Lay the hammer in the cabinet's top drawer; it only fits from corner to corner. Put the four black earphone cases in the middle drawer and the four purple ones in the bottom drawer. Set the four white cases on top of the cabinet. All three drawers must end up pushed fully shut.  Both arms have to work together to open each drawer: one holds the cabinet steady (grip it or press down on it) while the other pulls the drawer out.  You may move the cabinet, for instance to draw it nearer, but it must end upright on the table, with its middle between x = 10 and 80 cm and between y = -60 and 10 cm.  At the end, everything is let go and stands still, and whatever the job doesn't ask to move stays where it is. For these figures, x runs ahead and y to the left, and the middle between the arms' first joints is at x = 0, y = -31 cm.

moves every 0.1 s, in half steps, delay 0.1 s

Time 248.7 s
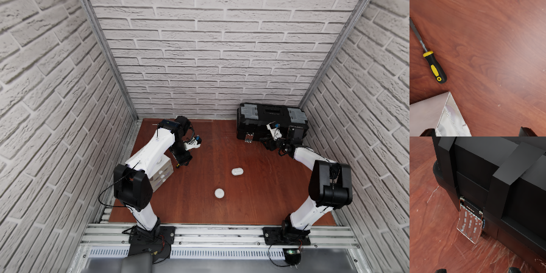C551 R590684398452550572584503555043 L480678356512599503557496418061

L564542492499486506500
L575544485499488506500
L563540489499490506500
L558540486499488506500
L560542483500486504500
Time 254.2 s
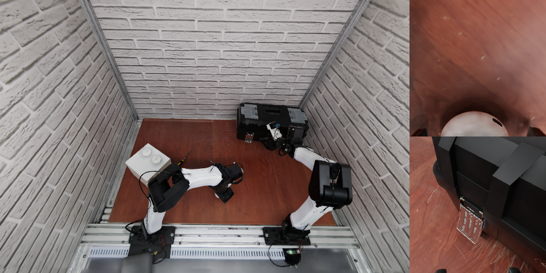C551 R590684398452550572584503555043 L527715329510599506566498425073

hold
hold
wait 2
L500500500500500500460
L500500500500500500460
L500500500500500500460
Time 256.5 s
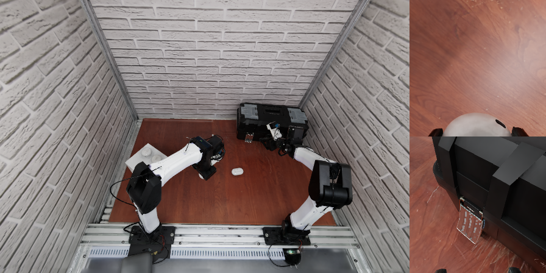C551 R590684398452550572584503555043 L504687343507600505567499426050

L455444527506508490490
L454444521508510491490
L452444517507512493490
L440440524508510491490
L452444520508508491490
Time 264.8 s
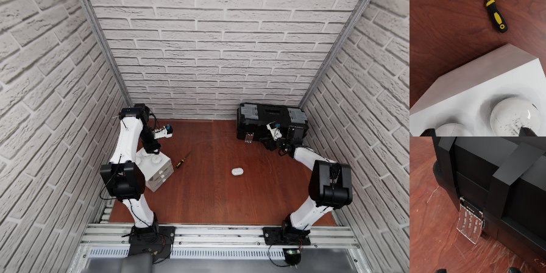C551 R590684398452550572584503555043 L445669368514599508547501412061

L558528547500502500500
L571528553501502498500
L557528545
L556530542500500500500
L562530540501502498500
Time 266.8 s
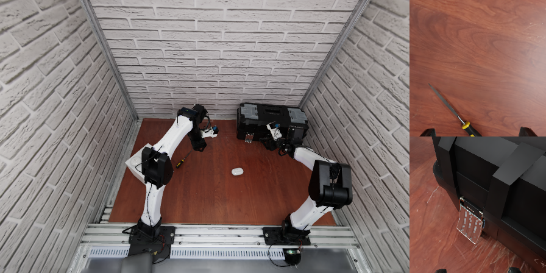C551 R590684398452550572584503555043 L500679379520598507532500405061

L571538506501500498500
L582540504501502498500
L571538506
L572540502501502498500
L571542499501500498500
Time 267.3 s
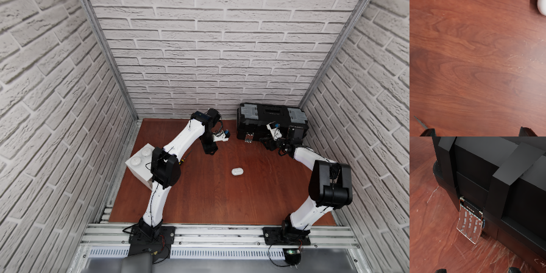C551 R590684398452550572584503555043 L514682376521598506529500404061

L583542495501502498500
L571540499
L571542495501502498500
L569542491501500498500
L579544485501502498500
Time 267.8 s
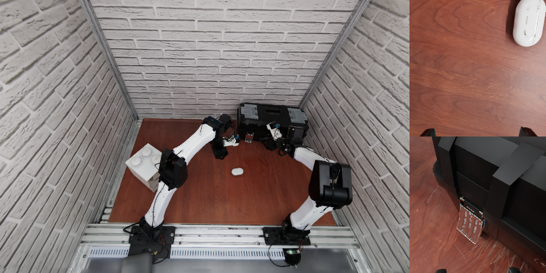C551 R590684398452550572584503555043 L526685372523597505526499403061

L569540491
L569544486501502498500
L567546483501500498500
L570546482501500498500
L566546484
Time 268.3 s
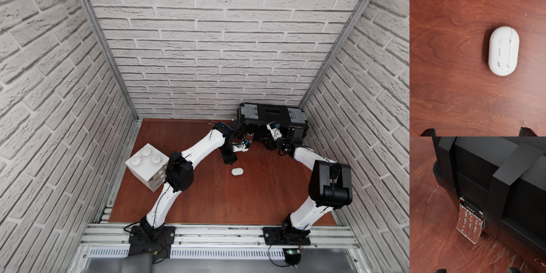C551 R590684398452550572584503555043 L539689365525597504523498403061

L553552490500500500500
L539556498499500502500
L528554503
L526556504
L524554503500500504500
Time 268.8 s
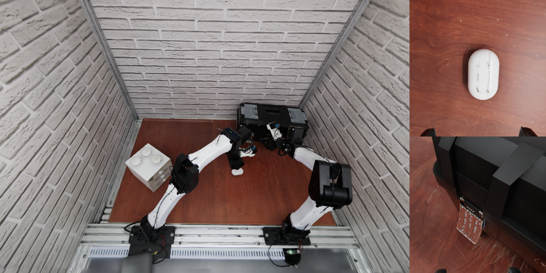C551 R590684398452550572584503555043 L547692361526597503521497402061

L522556502
L518558502499500506500
L518552504
L518546504
L517544506
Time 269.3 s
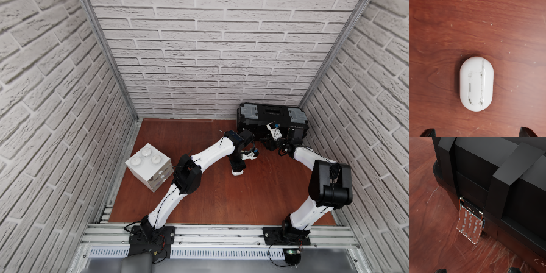C551 R590684398452550572584503555043 L549696360525597502521496402061

L513544506
L509546505
L506544506
L505544508499500506500
L504544505499500506500
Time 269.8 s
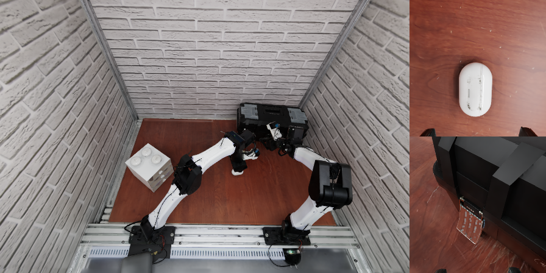C551 R590684398452550572584503555043 L551696359526597503521497402061

L504540505499500506500
L504520505
L503504502
L502494504
L501494503
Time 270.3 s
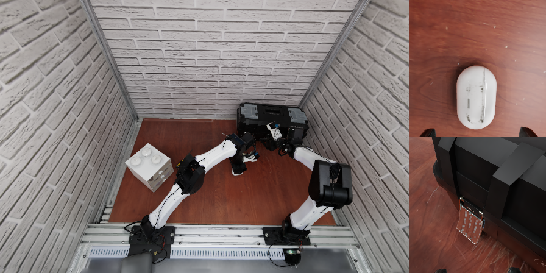C551 R590684398452550572584503555043 L551702360522597501521497402061

L500494500
L502494501
L500494500
L500494500
L500494500
L500494500
L500494500
L506516501
L510534504
L510540504498502499500
L507552500
L507558497
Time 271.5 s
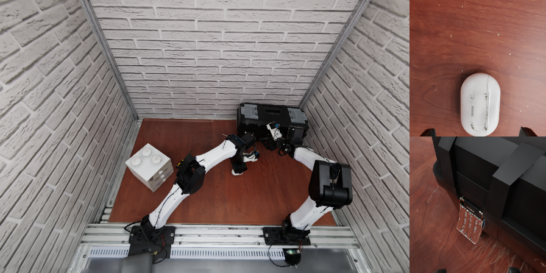C551 R590684398452550572584503555043 L553703361524597503521498402061

L505562496496504502500
L505558496495504504500
L506552494
L506546494
L506542494
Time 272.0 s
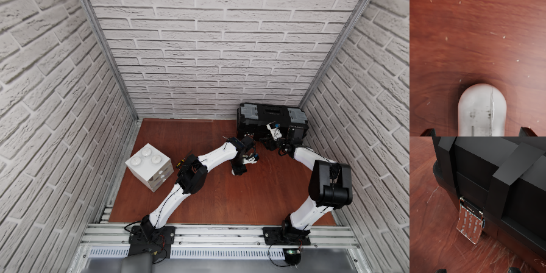C551 R590684398452550572584503555043 L554710361524597503521497402061

L503540495
L501542494
L498540492495504504500
L496536491495504504500
L496534491495504504500
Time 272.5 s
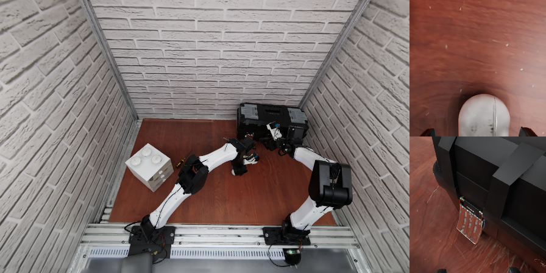C551 R590684398452550572584503555043 L555711362525597503521498402061

L496530491495504504500
L496530491495504504500
L496526491495502504500
L496520491
L500508496
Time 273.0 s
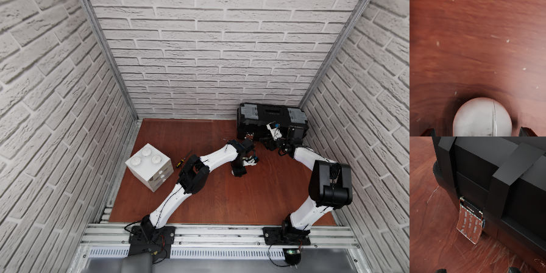C551 R590684398452550572584503555043 L554715361523597502520497402061

hold
L502496501
L502496501
L502496501
L502496501
hold
L501496503
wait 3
L502496501501500498460
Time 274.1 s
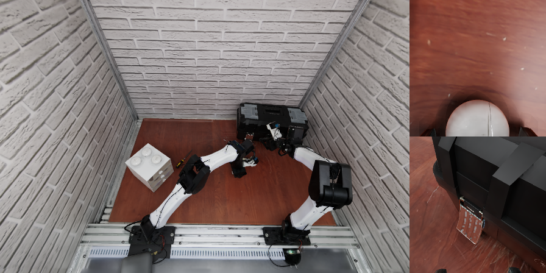C551 R590684398452550572584503555043 L554716361523597501519496402061

L502496501501500498460
L502496501501500498460
L500498500501500498462
L500496500501500498462
L500498500500500500462
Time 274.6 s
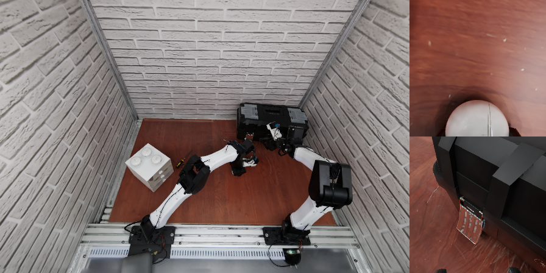C551 R590684398452550572584503555043 L555716361523597501519496402040

L478468505
L458436514
L438424525502500501490
L423410537
L418404546507498497490
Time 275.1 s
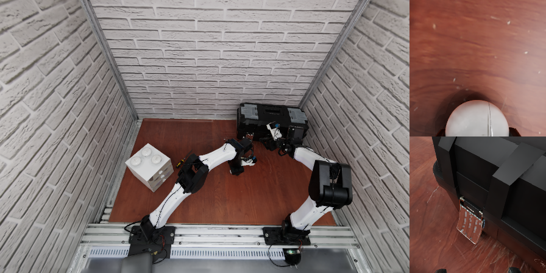C551 R590684398452550572584503555043 L550713362522598500519495402040

L439426531
L440444522
L433454517
L422448520500504500490
L436448517
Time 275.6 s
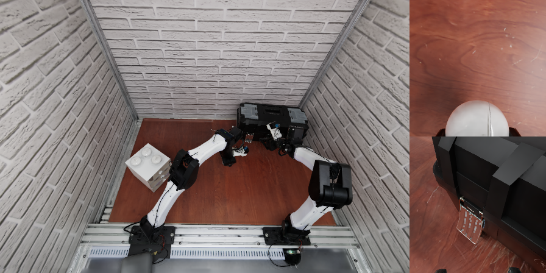C551 R590684398452550572584503555043 L540704369523597502521497402040

L432440519
L431438516504502498490
L422440513
L439450507503504499490
L431448509
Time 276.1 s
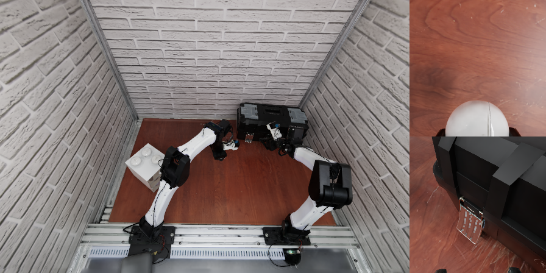C551 R590684398452550572584503555043 L526697375523597503521498402040

L427448504503502499490
L415444504
L434450500
L431448502504502498490
L428452495
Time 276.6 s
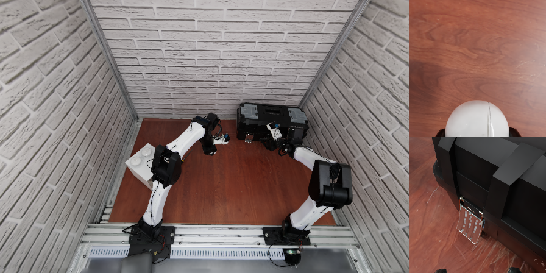C551 R590684398452550572584503555043 L513690380524597505522500403040

L416450491503504499490
L434454492
L431450490
L428452486503504499490
L417452482503504499490
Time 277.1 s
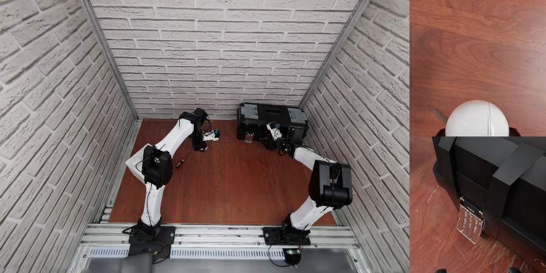C551 R590684398452550572584503555043 L500685381524597507522502403040

L433458482
L433456480
L430456476503502499490
L418456469
L434460474
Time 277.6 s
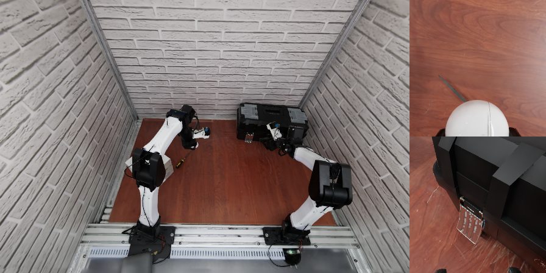C551 R590684398452550572584503555043 L487679380524597509522504403040

L434460469503502499490
L434462462
L424460456503504499490
L440462468
L439462462
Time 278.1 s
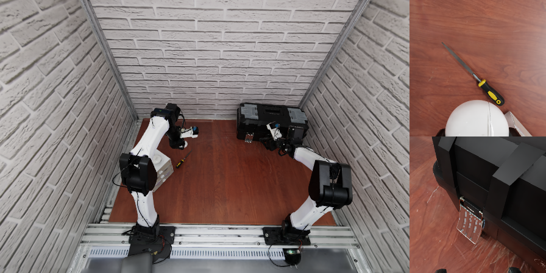C551 R590684398452550572584503555043 L473674377524596511524506403040

L440466456503504499490
L430466445
L444468454
L446466450503502499490
L446470443
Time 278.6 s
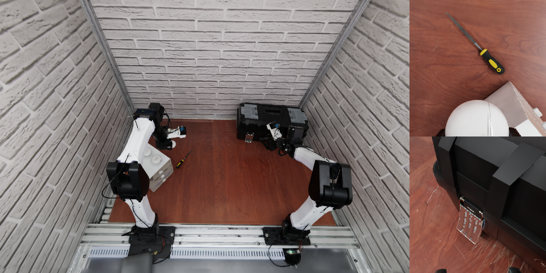C551 R590684398452550572584503555043 L460668372523596515525509404040

L438470433503504499490
L450472448
L456472442
L457476436501504498490
L448476424501504498490
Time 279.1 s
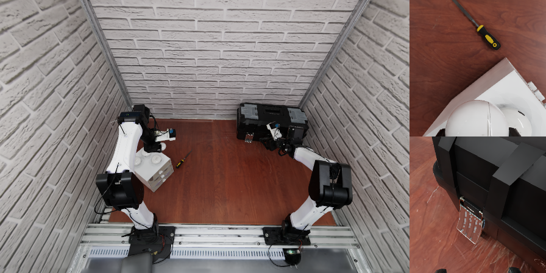C551 R590684398452550572584503555043 L449664365522596518525512404040

L460478435
L468480431503504499490
L471488426
L464492417499504497490
L468516426492502498490
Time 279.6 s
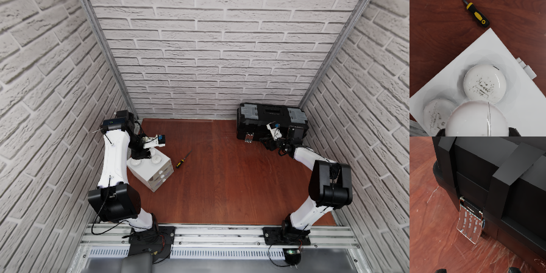C551 R590684398452550572584503555043 L439661354521596521526515405040

L484540438486504496490
L497546456484506495490
L501546472484504495490
L501538484487502494490
L500540488486500496490
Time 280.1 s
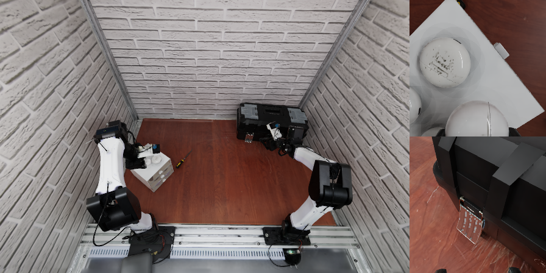C551 R590684398452550572584503555043 L435668345523596513525508403040

L499540490486500496490
L499536490488500497490
L499530490489500498490
L499524490489500498490
L499524490489500498490
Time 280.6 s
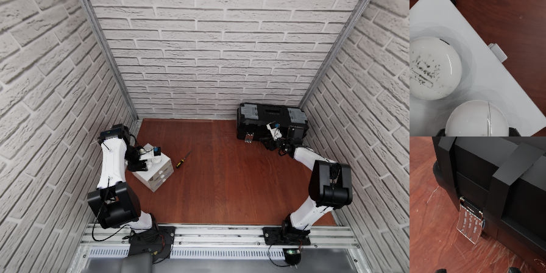C551 R590684398452550572584503555043 L435674345525597508525502403040

L497526489489500498490
L498526487488500500490
L498520487489500498490
L498512487491500499490
L498508487493498500490
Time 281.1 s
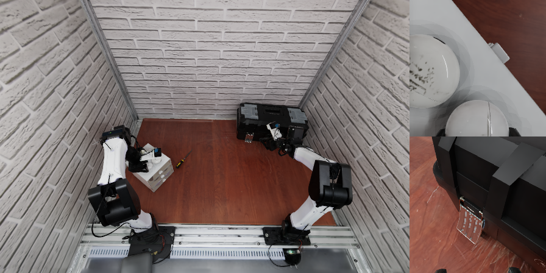C551 R590684398452550572584503555043 L435677346525597506525499403040

L501508487493500500490
L501508487493500500490
L499506486493498500490
L499504486494498499490
L500502488
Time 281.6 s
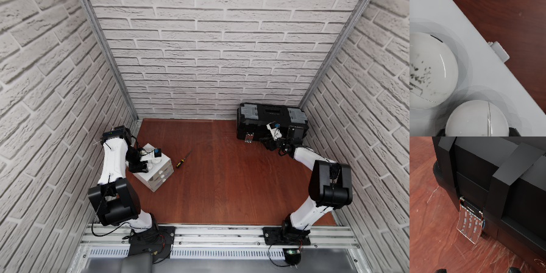C551 R590684398452550572584503555043 L435678345525597505525499403040

L504502490
L502500492
L501500494
hold
hold
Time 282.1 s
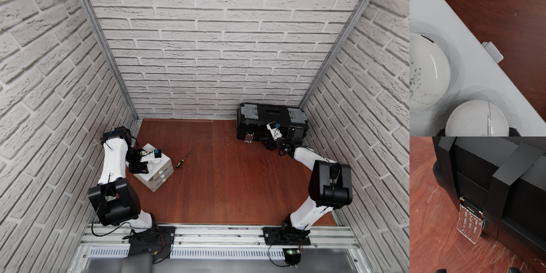C551 R590684398452550572584503555043 L435678344525597503525497403040

hold
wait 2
L499500502500500500514
L499500502500500500512
L499500502500500500511
hold
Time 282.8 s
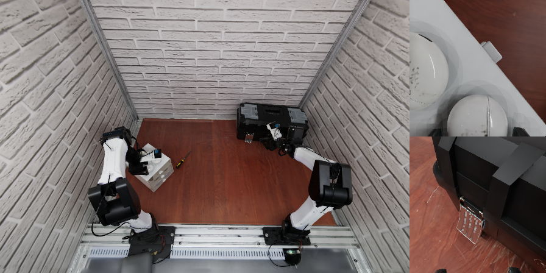C551 R590684398452550572584503555043 L435678344525597503525496403051

hold
hold
L500464496504500500500
L502430489511500502500
L506402471526500504500
L512390451540502508500
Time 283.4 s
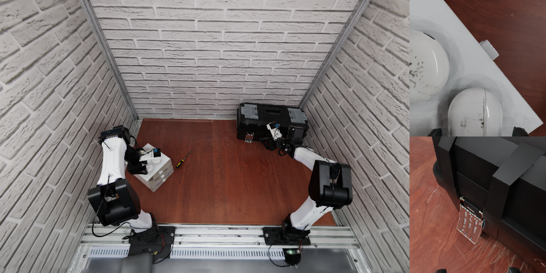C551 R590684398452550572584503555043 L435674343525597504526498403051

L516418451532502506500
L515450472521504501500
L512484496507506497500
L504496509
L504494509506504499500
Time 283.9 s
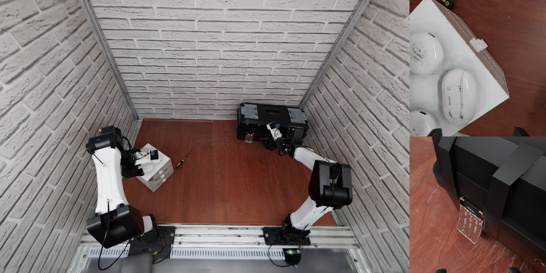C551 R590684398452550572584503555043 L436663336521596517526511404051

L504490509507502500500
L503490507507502500500
L503490507507502500500
L501492506
L500494504
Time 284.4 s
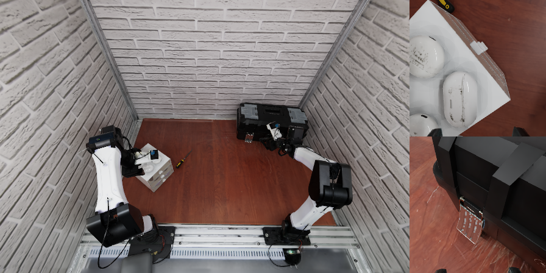C551 R590684398452550572584503555043 L437662336523596518525512404051

L498496503
L498496503
hold
hold
hold
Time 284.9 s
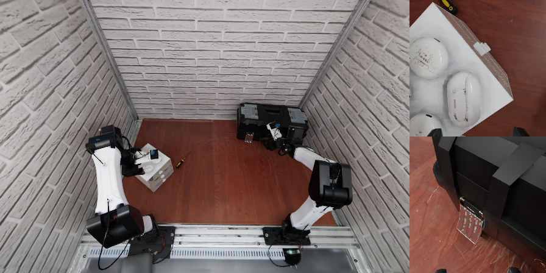C551 R590684398452550572584503555043 L437662337523595520524514404051

hold
hold
hold
hold
hold
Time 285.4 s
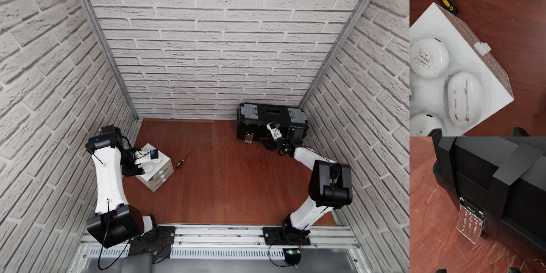C551 R590684398452550572584503555043 L437662337523595520524514404051

hold
hold
hold
hold
hold
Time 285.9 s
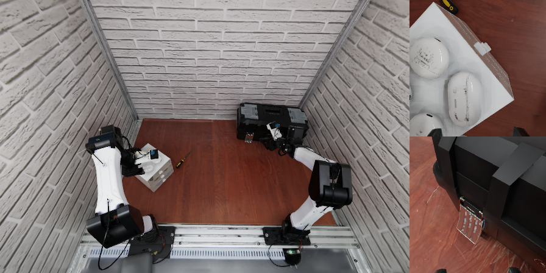C551 R590684398452550572584503555043 L437662337523595520524514404051

done
